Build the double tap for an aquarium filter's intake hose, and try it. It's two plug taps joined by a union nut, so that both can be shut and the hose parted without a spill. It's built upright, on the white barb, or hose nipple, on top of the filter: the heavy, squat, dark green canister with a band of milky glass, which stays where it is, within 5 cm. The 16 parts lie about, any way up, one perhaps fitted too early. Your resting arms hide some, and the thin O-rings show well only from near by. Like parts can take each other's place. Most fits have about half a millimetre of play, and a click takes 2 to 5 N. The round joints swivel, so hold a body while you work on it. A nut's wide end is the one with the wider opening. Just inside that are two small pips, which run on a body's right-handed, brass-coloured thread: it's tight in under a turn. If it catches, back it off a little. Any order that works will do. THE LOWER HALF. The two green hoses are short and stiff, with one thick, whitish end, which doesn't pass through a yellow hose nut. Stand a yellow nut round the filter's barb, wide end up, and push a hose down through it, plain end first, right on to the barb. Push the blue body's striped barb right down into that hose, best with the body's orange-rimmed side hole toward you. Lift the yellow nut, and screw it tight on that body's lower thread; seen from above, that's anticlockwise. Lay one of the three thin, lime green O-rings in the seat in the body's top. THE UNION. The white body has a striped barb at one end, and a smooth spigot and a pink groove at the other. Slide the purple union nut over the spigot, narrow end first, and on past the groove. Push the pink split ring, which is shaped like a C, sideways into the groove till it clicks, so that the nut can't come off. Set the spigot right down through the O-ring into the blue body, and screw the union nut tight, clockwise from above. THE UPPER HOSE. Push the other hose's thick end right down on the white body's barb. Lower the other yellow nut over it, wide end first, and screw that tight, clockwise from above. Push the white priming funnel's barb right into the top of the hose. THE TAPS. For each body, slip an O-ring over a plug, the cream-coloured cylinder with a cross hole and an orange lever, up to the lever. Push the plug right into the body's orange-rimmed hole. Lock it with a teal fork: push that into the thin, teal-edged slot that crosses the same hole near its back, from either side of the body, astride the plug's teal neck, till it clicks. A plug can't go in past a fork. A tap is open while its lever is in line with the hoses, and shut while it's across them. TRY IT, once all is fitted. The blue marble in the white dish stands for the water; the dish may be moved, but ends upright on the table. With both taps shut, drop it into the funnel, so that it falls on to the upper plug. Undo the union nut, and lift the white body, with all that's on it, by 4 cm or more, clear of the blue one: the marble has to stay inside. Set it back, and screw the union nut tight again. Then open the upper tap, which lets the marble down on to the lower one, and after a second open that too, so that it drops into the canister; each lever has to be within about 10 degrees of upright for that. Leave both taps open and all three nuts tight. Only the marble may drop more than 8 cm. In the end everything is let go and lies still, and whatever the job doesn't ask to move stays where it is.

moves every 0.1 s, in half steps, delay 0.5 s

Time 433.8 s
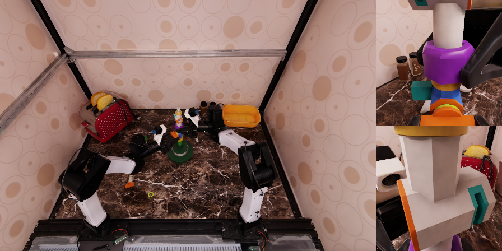C550 R487660383401513511511501599040 L485671379580501561561499420046

R505514515497544503490 L487504500496450499490
R502504505501534504490 L495502496496462499490
R499496497502524505490 L503502492496472499490
R500496500502516505533 L501502496496482499490
R501496503502510505533 L503502499496486499490
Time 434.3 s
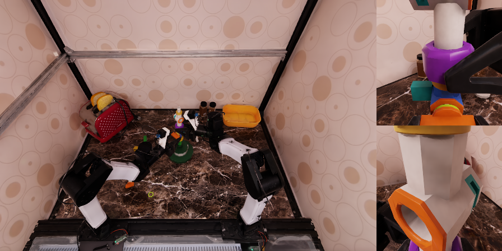C550 R487660384408514537537501593040 L486671378561500579579499439046

R501498503502506505521 L503502499498490499490
R501500503502506505500 L503502497498492499490
R499502502501504503500 L503502499498494499490
L503502499498494499490
L503502499
